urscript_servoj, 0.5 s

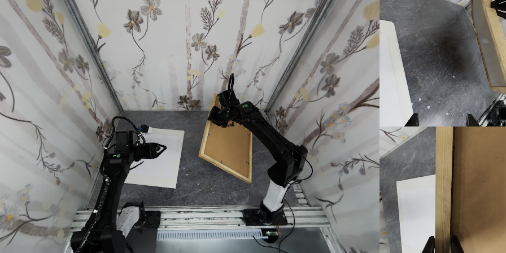R joints 28 106 109 -54 -6 51, 416 -55 271, 50 39 -77, -20 -82 -54, 13. L joints 5 56 50 -41 49 -7, 259 197 243, 49 -71 -50, -38 -69 61, 45. Camera -137 74 880, 64 -2 -77, -2 -100 1
servoj([0.4920, 1.8417, 1.9046, -0.9473, -0.1066, 0.8845]) # right
rq_move(219) # right
servoj([0.0817, 0.9824, 0.8673, -0.7079, 0.8516, -0.1233]) # left
rq_move(133) # left

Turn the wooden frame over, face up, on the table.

servoj([0.3953, 1.8766, 2.0220, -0.6524, -0.3636, 1.1690]) # right
rq_move(255) # right
rq_move(132) # left
